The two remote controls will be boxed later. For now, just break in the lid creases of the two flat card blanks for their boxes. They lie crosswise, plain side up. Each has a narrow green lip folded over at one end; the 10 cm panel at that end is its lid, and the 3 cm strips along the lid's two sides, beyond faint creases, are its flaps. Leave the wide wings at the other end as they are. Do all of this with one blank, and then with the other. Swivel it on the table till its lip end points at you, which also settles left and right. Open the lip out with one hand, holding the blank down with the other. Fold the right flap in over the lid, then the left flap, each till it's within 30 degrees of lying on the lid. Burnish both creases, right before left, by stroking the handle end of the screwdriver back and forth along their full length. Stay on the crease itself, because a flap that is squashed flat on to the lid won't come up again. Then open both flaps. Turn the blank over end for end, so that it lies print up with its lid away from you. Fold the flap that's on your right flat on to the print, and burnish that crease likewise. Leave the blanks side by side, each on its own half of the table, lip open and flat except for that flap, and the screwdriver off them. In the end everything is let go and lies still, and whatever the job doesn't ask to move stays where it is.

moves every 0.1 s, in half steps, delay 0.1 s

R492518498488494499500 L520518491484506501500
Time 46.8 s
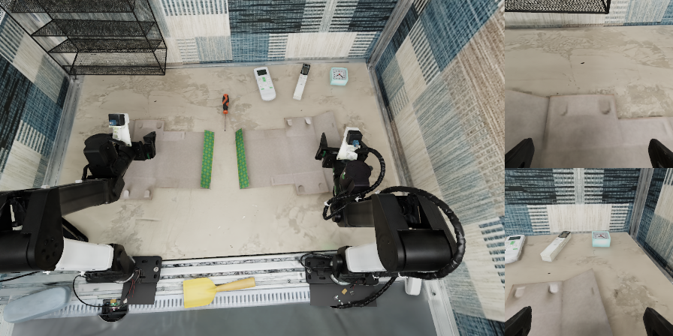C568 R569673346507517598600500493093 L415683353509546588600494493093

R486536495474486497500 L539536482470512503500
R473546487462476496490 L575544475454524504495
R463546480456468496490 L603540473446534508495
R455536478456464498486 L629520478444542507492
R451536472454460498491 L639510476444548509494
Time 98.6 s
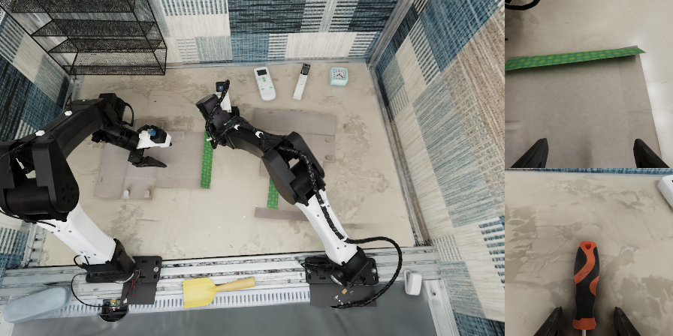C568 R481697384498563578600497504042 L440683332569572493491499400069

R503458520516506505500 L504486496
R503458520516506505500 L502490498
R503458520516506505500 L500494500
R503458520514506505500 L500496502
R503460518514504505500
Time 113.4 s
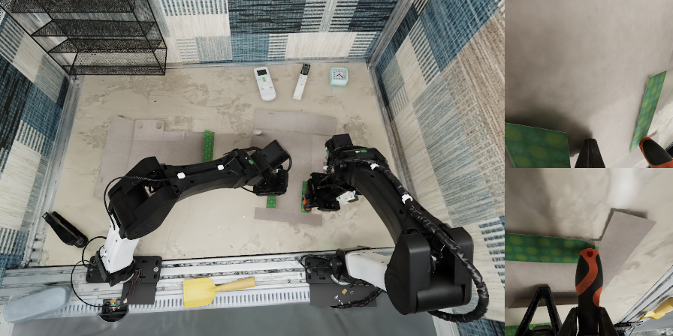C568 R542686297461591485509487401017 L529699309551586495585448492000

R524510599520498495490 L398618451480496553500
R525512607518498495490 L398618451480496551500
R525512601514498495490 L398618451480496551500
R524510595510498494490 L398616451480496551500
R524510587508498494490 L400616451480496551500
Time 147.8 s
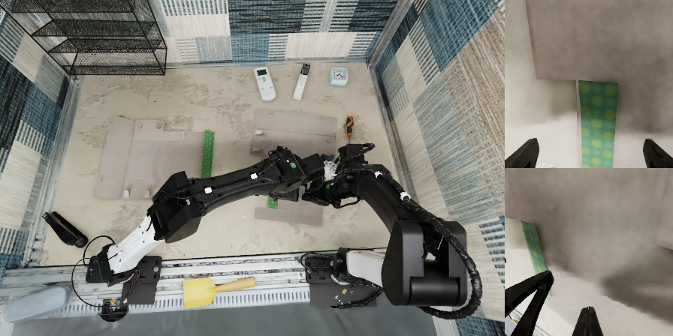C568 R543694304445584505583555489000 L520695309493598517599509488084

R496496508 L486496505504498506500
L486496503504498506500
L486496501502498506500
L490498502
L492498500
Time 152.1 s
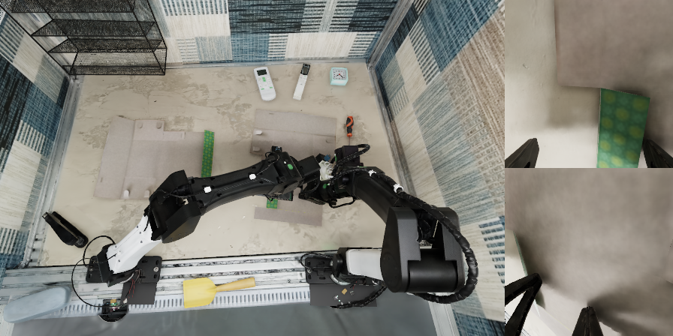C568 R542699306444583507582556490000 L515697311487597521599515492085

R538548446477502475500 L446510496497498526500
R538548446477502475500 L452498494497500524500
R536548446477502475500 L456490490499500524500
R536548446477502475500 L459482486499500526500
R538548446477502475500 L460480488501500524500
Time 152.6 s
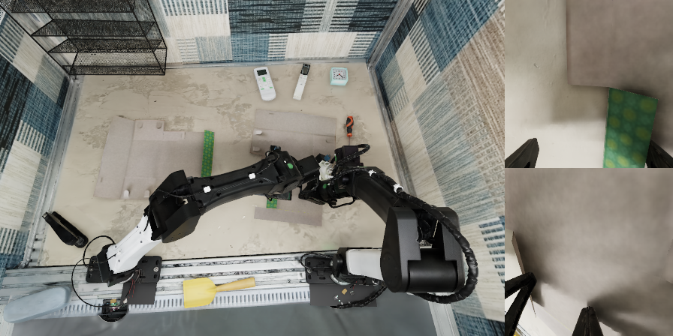C568 R542699306444583507582556490000 L514695311484596521598518493085

R538548446477502475500 L464482492503498522500
R538548446477502475500 L472490495505498518500
R536548446477502475500 L480490499507498514500
R536548446477502475500 L472504497507498518500
R538548446477502475500 L462514494505496522500
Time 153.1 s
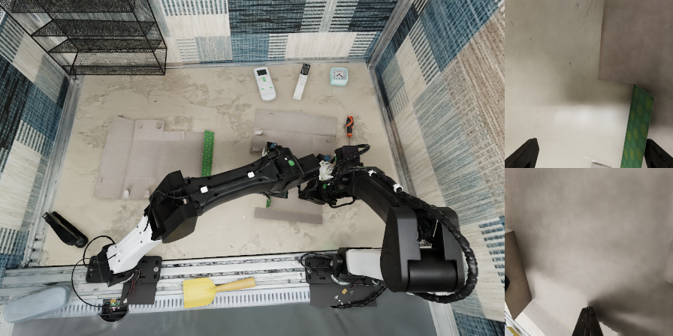C568 R542699306444583507582556490000 L509691312476594524597526496085

R538548446477502475500 L464522494505496520500
R536548446477502475500 L468526495505496520500
R536548446477502475500 L472534495505498516500
R538548446477502475500 L476540495505498514500
R538548446477502475500 L476546493503498514500
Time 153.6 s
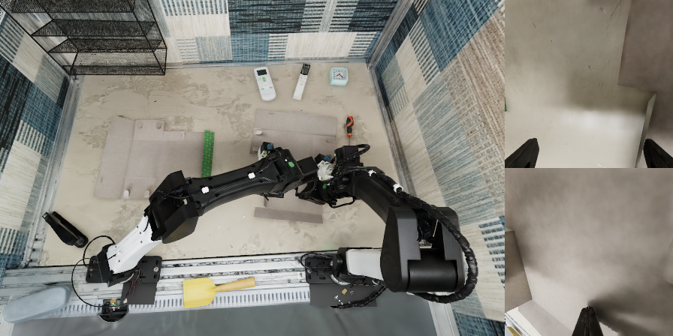C568 R542699306444583507582556490000 L504693312468591527594533500085

R536548446477502475500 L482542495504498510500
R536548446477502475500 L486538495502500508500
R536548446477502475500 L486538493500502508500
R536548446477502475500 L492528494500502506500
R538548446477502475500 L496522494
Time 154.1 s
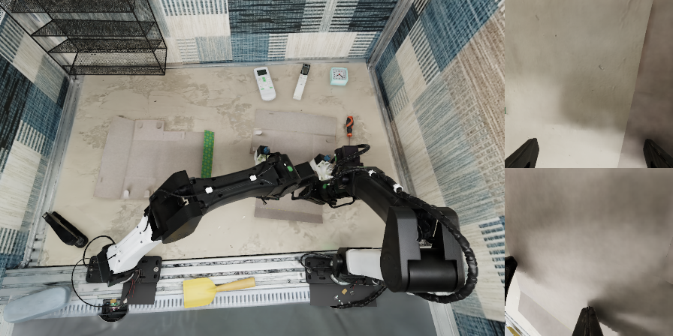C568 R542699306444583507582556490000 L503695312466590528594535501085

R530538455481502479500 L492514492498502506500
R524530465485502485500 L488506489496502508500
R505504480492502498500 L492476494496502504500
R488478493497500512500 L496444496496500500500
R499464482492502504500 L532428499495506472494
R507448468486502495500 L564424499494510448494
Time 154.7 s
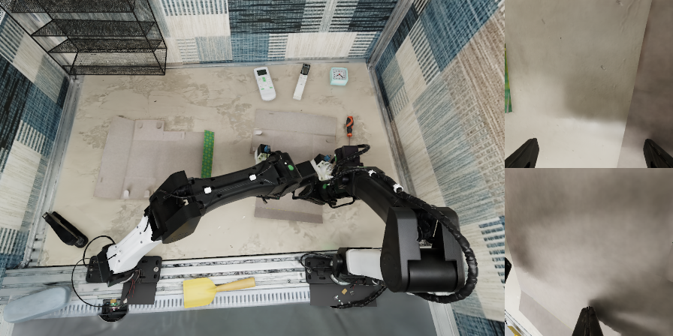C568 R541698305443582505581557489000 L504691313468590528594533501083

R511434478492502494500 L610434497482522411478
R511432486496502494500 L654446503471534385481
R508450494500498494500 L670450508464542364463
R506464498504496494500 L680446512463548352473
R506488492512482491514 L650474511462544366462
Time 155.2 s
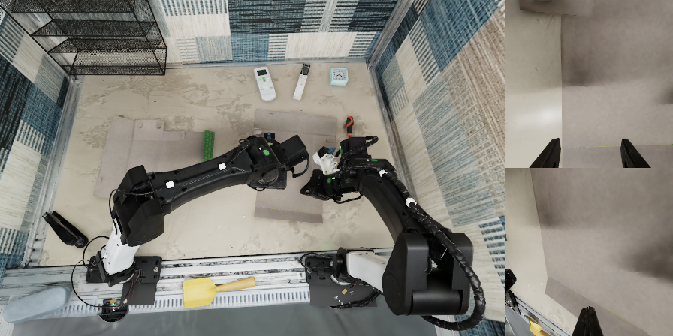C568 R541686306443582507581558490000 L520684314526596512597475492035

R507504486523470487506 L626492512465538378475
R501508478549440482510 L584520510476526413476
R497510472571414477500 L550544506483516443489
R492510464587396474517 L530544497491512472500
R488508465595388470512 L515542487496508490500
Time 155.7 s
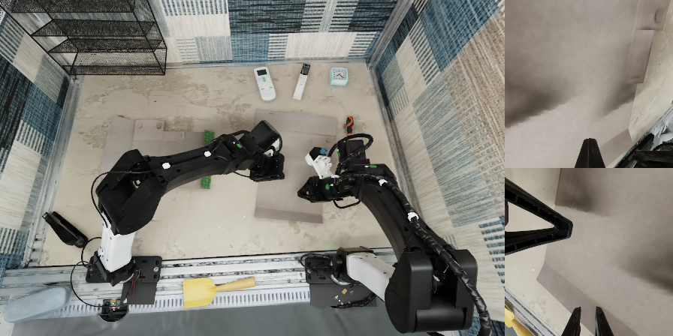C568 R539685302444582511580549535017 L528692318563578494577437495000

R486510463595388472519 L517516485500508492500
R486510463593392472513 L521498489502508490500
R489512467581406476516 L522494491503508488500
R489512471573418477509 L522494491503508488500
R491508484569430481513 L522494493503508488500
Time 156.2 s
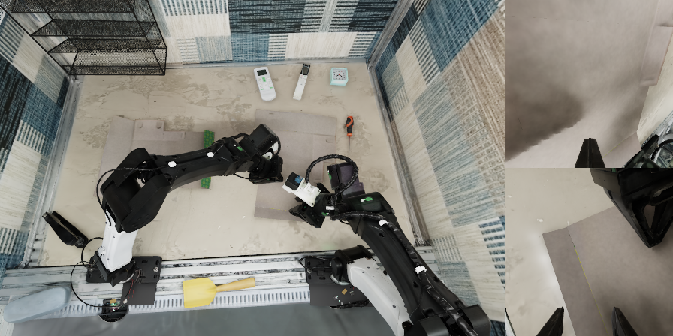C568 R533685293443580519540507592044 L528694317562578493578438496000

R488506491567436483508 L522494493503508488500
R492526498553456488508 L522494493503508488500
R494548500538470492500 L520496493502506490500
R504560494518488493500 L514498493500506492500
R508558492506498492500 L506504494
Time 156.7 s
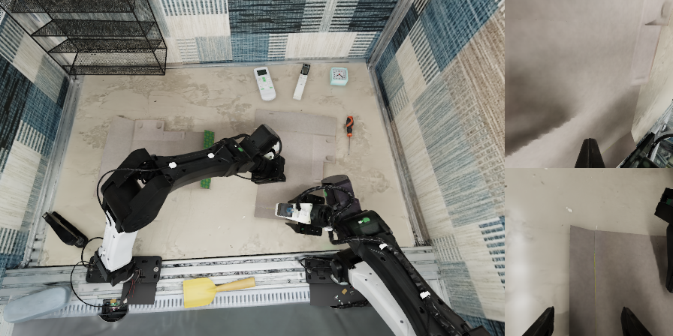C568 R530691289440577522511481598055 L531692317566575493575434493000

R510530504504504494500 L500508496
R510514510504504494500 L496510498
R509506512506506494500 L496508500
R509504512506506494500 L496504502
R509504512506506494500
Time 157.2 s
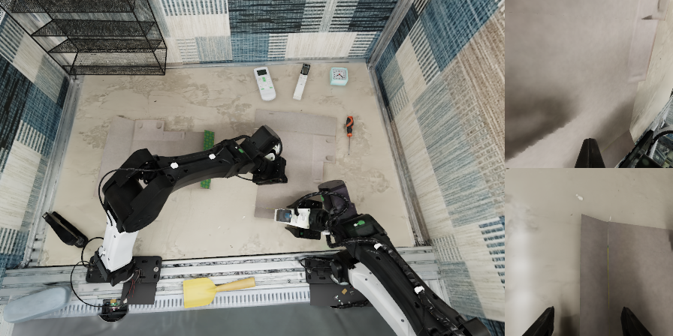C568 R531693288441578521511482598055 L531694316566575491574433492000

R509504512506504496500
R508504510506504496500
R508502510504504496500
R506504506
R506504504
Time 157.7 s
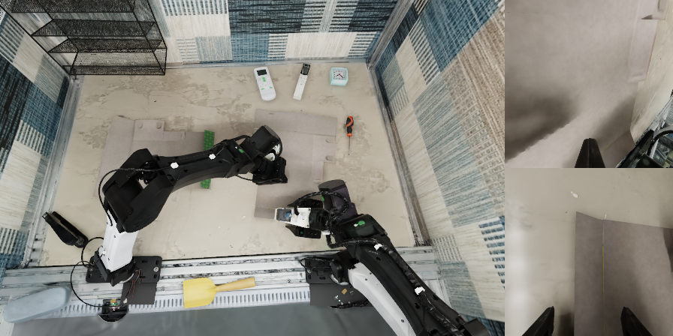C568 R531693289442578524512479597055 L531694316566575491574433492000

R502504500
hold
hold
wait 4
R506510496 L498516500
R512520495 L498532502
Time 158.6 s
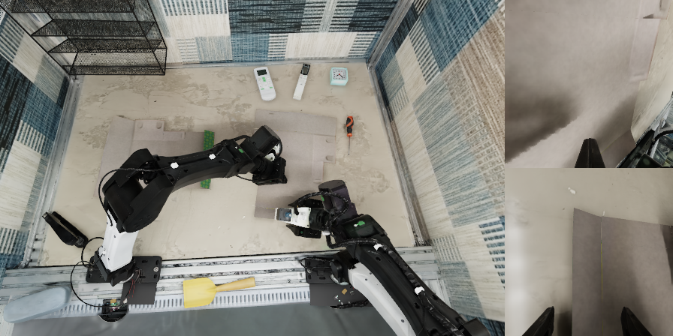C568 R532694289443579524513479597055 L531694316566575491575434492000

R508522492 L498540502
R498514494502494502500 L502540502
R490506500506492504500 L498540500502498502500
R490502506508494504500 L492542500500498506500
R492506508512492503500 L459578484493496526500
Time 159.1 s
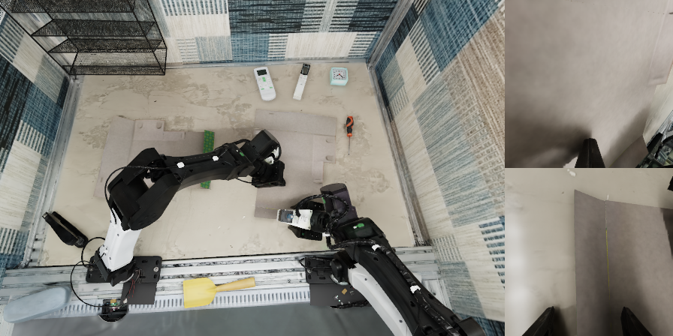C568 R534698289444579525514479597055 L530699316565575490575434493000

R492508510514490501500 L425614469484494543500
R497498528516494501500 L412630460480494551500
R502490544516498499500 L398648451475492557500
R506486540512502497494 L414630460480492549500
R508484534510502494494 L425612467484494543500
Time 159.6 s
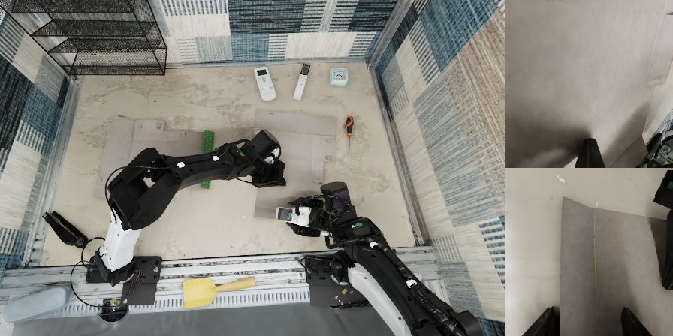C568 R533697293442576529514474596054 L531699316566575490575434493000

R503480522510496496493 L425614467484494543500
R497474518508492500500 L423614469484494543500
R493468520510488508491 L423614469484492543500
R489462520511484519493 L423614467484494543500
R493478514507486520488 L425614467484494543500
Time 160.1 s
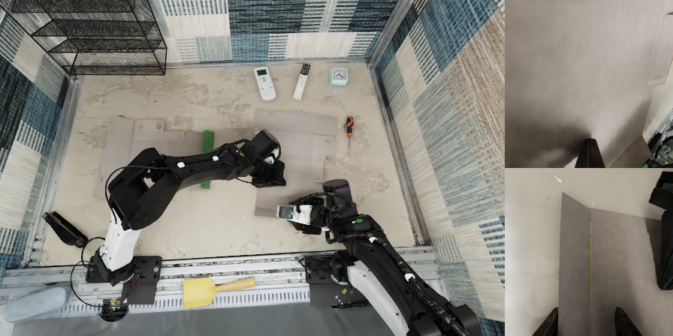C568 R533697294440575528513474596041 L531699316566575490575434493000

R494490502501486522491 L423614467484494543500
R494498500501490518487 L441594475486494535500
R496500500501492514492 L457574482491496526500
R494504492503494512483 L494508498500500504500
R493506486504494510487 L531444513509502482500
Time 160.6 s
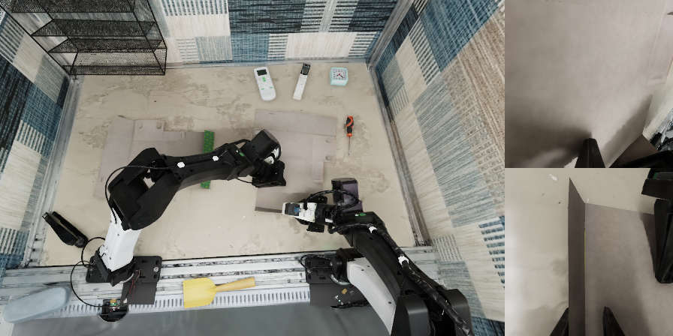C568 R535698295435571527514476596016 L531699316566575490574434493000

R491500488504494508481 L512440507504500492500
R490498490500494506487 L494438502502498504500
R492494490496494504500 L488422499
R492492490496494504500 L488404503504500500500
R493488480490494504500 L464394508504504498500
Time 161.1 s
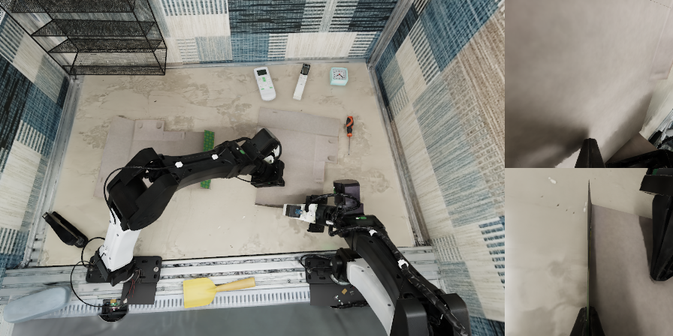C568 R535698295434569529514473595002 L529696315562577488577437494000

R493482470484494501500 L434396509502506498500
R496466462482494501498 L419378524502504496500
R496446464484494501498 L414362538504502492500
R493424476492494502498 L432372539508500490500
R493416480496494502498 L454384536511500486500
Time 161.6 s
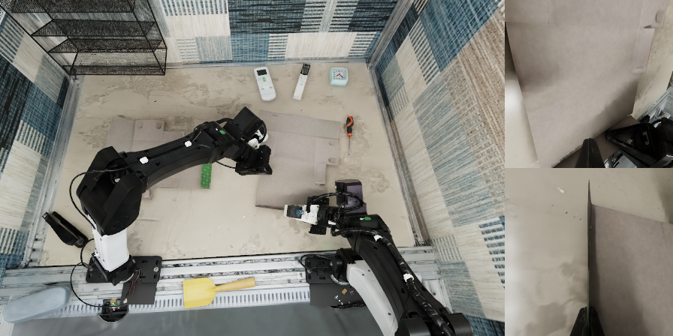C568 R535689293434570528513475596002 L514677323563577491577436494000

R492416490502494502498 L481426515509500488500
R494418498506496502498 L500464498504502492500
R494450500 L508476490502502494500
R496476500502496502498 L508478490502502494500
R496494496 L506478492
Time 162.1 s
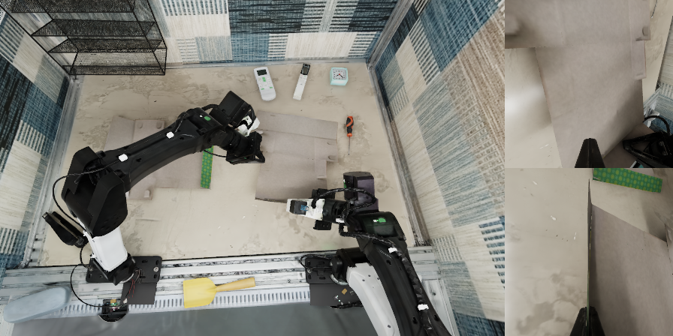C568 R534678295434568531513469594002 L513673324564576492576435494000

R496494494 L504478494
R496494494 L504478494
R496494494 L504478494
R496494494 L504478494
R496494494 L504478496
R496494494 L504478500
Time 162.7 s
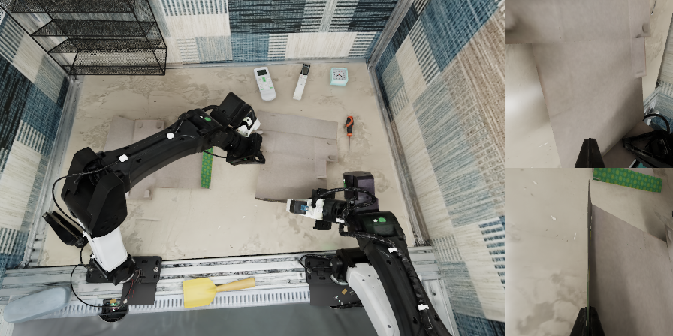C568 R534679294434568531513470594002 L513673323565575491575434493000

R496492496 L504484502
R496492498 L502494502
R496490502
R496492502
R496494502
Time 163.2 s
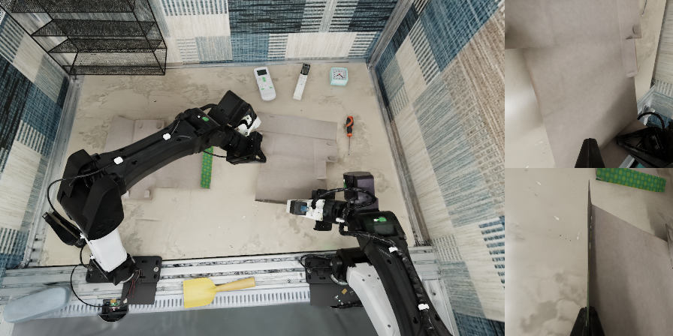C568 R534678294433568529512471595002 L513670324566574492574433493000

R498496500
hold
hold
hold
hold
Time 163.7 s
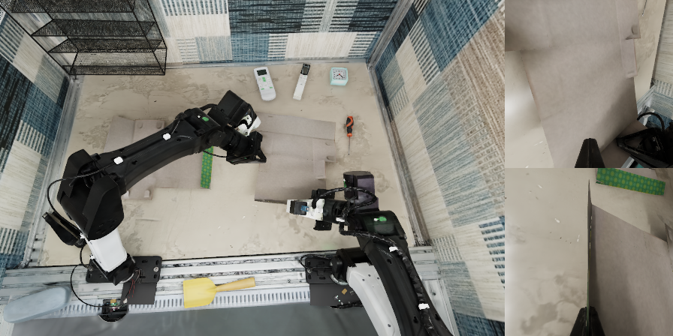C568 R534678294433568529512471595002 L513670324567574493574433492001

hold
L505480512523510485514
L511458525545520470507
L503436516572534455514
L498414508593544442507
R498496500 L482408495601548438521
R498492500 L477408487605550435515
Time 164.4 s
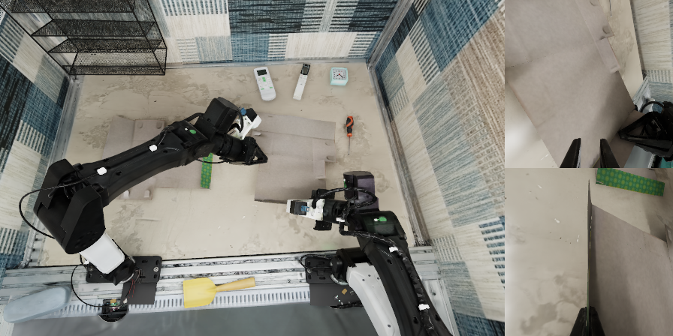C568 R534678294433568529512470595002 L511664321581559501554427458023

R500484496500500498498 L471414479605552437522
R500478490 L467420473605552437514
R503458486500500494498 L463422468605552437521
R503442484500500494498 L460422462605552437514
R505422486502500492498 L458434462601550440522
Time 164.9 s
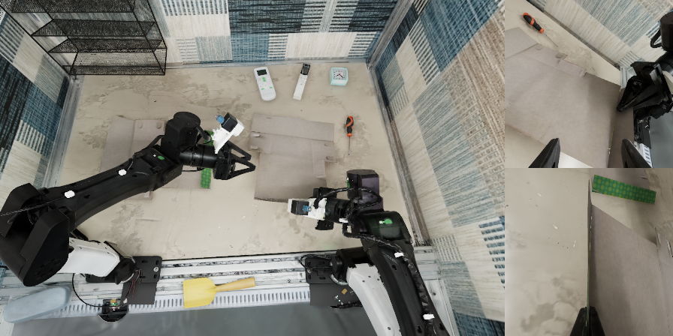C568 R533669293432566532510466593002 L502655315596527499513450415057

R506414490500502490498 L454446462597548442515
R506402490505500488498 L453458466586540450519
R506394490507498488498 L455468470576536455511
R508390492508498490498 L468490491553520470512
R508390494508496490498 L478510509533506481507
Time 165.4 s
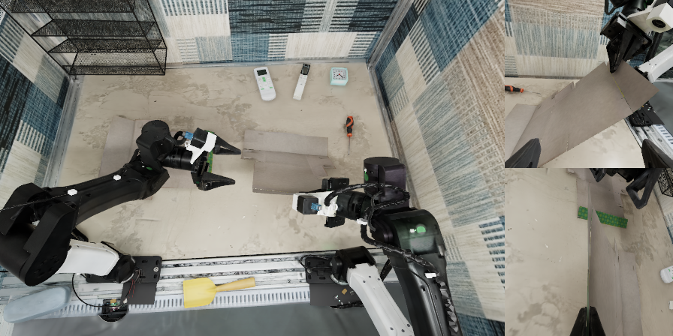C568 R532642293431562537507455589002 L494648309599502483483493402085

R508400500506496490498 L510512504514490493500
R508406506504496492498 L538510496504480498500
R507424514502496494498 L570510495498476502500
R505436518500494496498 L592506502498474502500
R501452524498494498498 L596504508496476502500
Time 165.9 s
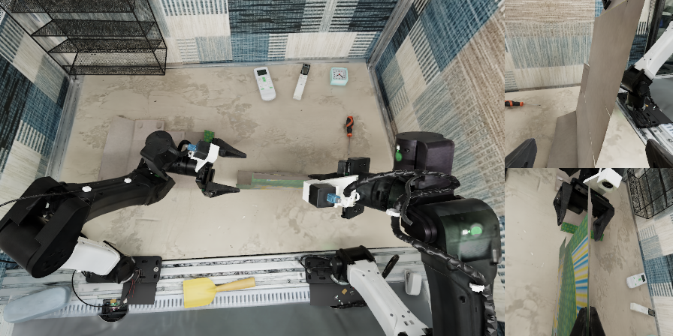C568 R533619295431560541503446584002 L502649304599500485485499401088

R499462528496492498498 L598506510492476502500
R501476530494494500498 L568504491476480503500
R499480532494494502498 L541498470464480504500
R501494532492498502498 L516488453450484504500
R501498530492498500498 L501480442442486503500
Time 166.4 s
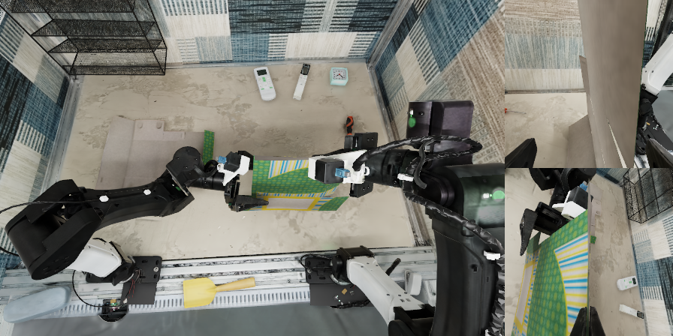C568 R533611301430561537500447585002 L515648295599500488489486402088

R501508532488500499498 L496476448438492501500
R502514536484500499498 L498478458438494501500
R502522540480502499498 L500478492440494501500
R504528546476502501498 L503474518442492499500
R504536552474502501498 L501490530444492499500
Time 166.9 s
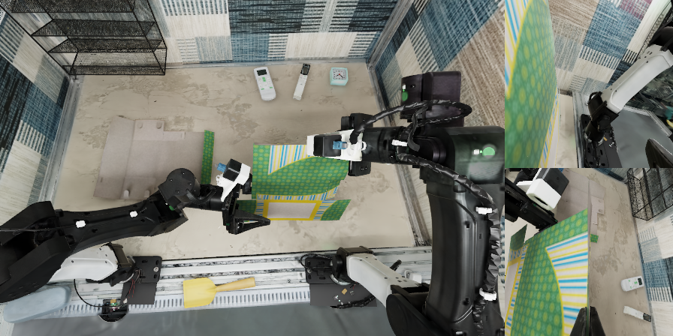C568 R533614310430564530500458591002 L515642285599496488488450414088

R503540556474502501498 L499498526446494500500
R502560554472502501498 L499506530458496496500
R504576552468502499498 L499516532466498492500
R504584552466502498498 L502524540470498493500
R503590556466500498498 L504520544470500491500
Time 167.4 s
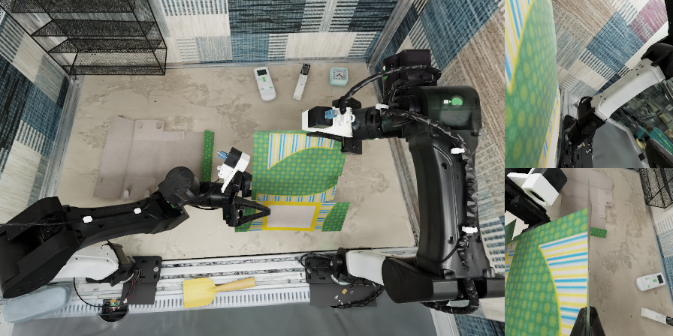C568 R533623320430568520500473596002 L515644289599494491489431429088

R503584562466500500498 L502522548468502495500
R505576568468500501498 L502524552466504496500
R505572574470502501498 L495532564464506502500
R505570574470502501498 L491542574462508506500
R503578570468500501498 L466558583460508510500
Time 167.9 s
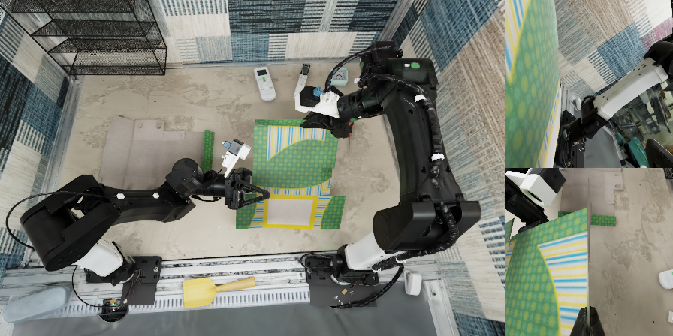C568 R533638335430571506500492600002 L514653299599495490491415448088

R503584568466500500498 L446570584459508512500
R501594564468500501498 L418598578457502516500
R501598558468500501498 L401620570455498518500
R502600554472500501498 L416580544473496521500
R502602554476500501498 L435534517491498522500
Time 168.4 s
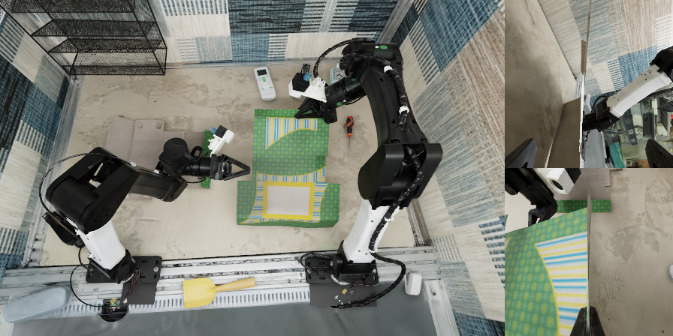C568 R533657353430571494500508600002 L497671318600506495504403475088

R502602548478500501498 L478496495517506521500
R502600546482500501498 L507486486533514520500
R502596542486500501498 L519512489535514526500
R502592538488500501498 L523538487533514531500
R501586532490500502498 L519556485532512539494
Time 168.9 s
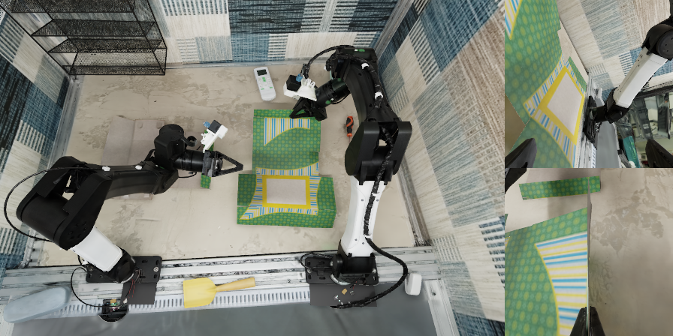C568 R533674363430571489500515599002 L498667316598516490510409459088

R501582528492500502498 L517560487534512544494
R501574518492500502498 L514568491540516552493
R501568512492502502498 L512578491545518558500
R502548502492500502498 L514580491557524569494
R502532496492500500498 L516584491565530577500
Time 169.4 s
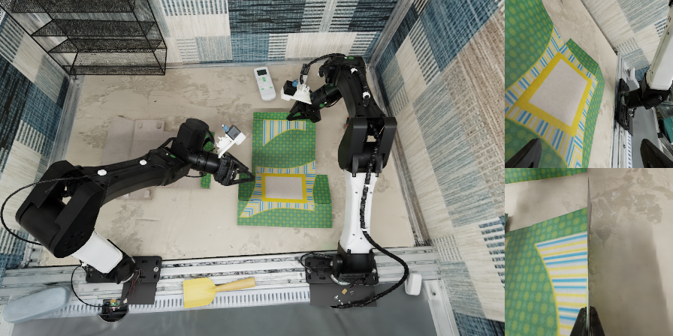C568 R533685368430571489500516599002 L506674313587548488527432432077

R502522492490500500498 L524580495570532581493
R503520488490500500498 L526582501574534585495
R503520488490500500498 L530580499570532581492
R501522484488500499498 L534570502567530577495
R501522484488500499498 L536558500555524563494
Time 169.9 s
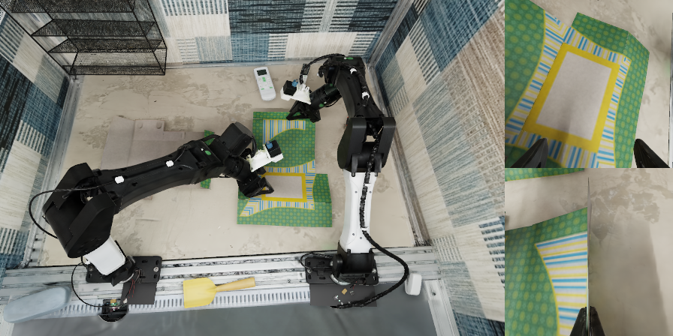C568 R533685369430571489500515599002 L519680309563578498527476407067

R503522484488500499498 L538546500546520550500
R503524484488502499498 L528538499531514533500
R501522484488500499498 L524532501521510523500
R501522484488500499498 L506524506509504514500
R503518488490500500498 L495516512504500508500
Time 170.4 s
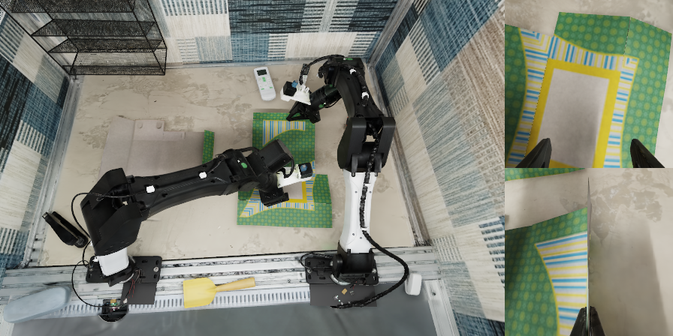C568 R533686368430570488500516599002 L528682306551586507518498402064

R503514488492500500498 L491514514502498506500
R502508490494500500498 L491514514502498506500
R502504492 L494514510502500506500
L494516510502500506500
L494516510502500506500
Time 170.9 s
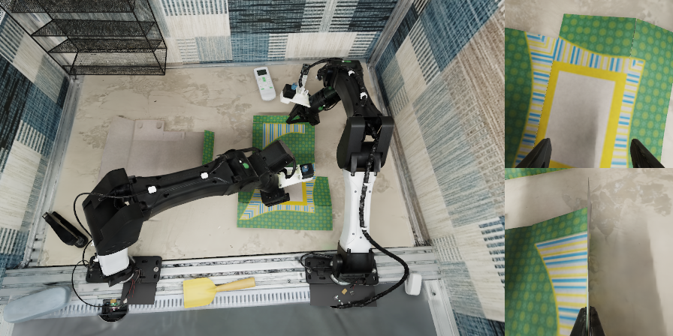C568 R533688367430570486500520598002 L528682306551586507518498402064

L494516510502500506500
L494514510502500506500
L494514508
L496512508
L498506504
